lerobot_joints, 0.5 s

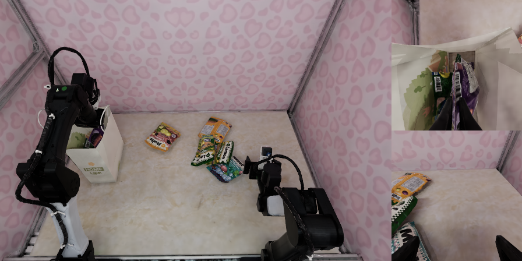R joints -2 90 18 54 3 0, 383 -325 91, 94 -7 -32, -7 -100 1, 93. L joints 0 118 132 -82 -9 3, 455 333 242, 34 16 -92, 2 -99 -17, 11. Camera -116 -66 880, 64 1 -77, -1 -100 -1
{"right_j1.pos": -1.8, "right_j2.pos": 89.8, "right_j3.pos": 18.2, "right_j4.pos": 53.6, "right_j5.pos": 2.9, "right_j6.pos": -0.2, "right_grip.pos": 100, "left_j1.pos": 0.0, "left_j2.pos": 118.1, "left_j3.pos": 131.7, "left_j4.pos": -82.4, "left_j5.pos": -8.9, "left_j6.pos": 2.7, "left_grip.pos": 11}

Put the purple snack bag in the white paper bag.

{"right_j1.pos": -1.8, "right_j2.pos": 89.8, "right_j3.pos": 18.2, "right_j4.pos": 53.6, "right_j5.pos": 2.9, "right_j6.pos": -0.2, "right_grip.pos": 100, "left_j1.pos": -0.1, "left_j2.pos": 119.1, "left_j3.pos": 131.4, "left_j4.pos": -83.7, "left_j5.pos": -8.9, "left_j6.pos": 3.2, "left_grip.pos": 9}
